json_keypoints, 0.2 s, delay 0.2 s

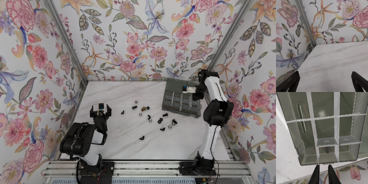R 437 -369 138, 4 2 -100, 93 -37 3, 16. L 362 329 144, 96 29 -5, 27 -94 -23, 95. Camera -126 57 890, 64 0 -77, 0 -100 0
{"right": {"points": [431.5, -371.8, 258.3, 419.8, -362.7, 137.8, 453.4, -375.9, 139.0]}, "left": {"points": [246.8, 294.7, 149.1, 377.1, 275.8, 130.6, 346.0, 383.0, 156.4]}}

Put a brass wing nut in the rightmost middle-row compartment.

{"right": {"points": [392.6, -244.2, 237.8, 406.9, -225.1, 118.9, 428.8, -253.0, 122.4]}, "left": {"points": [246.8, 294.7, 149.2, 377.2, 275.8, 130.7, 346.0, 383.0, 156.5]}}
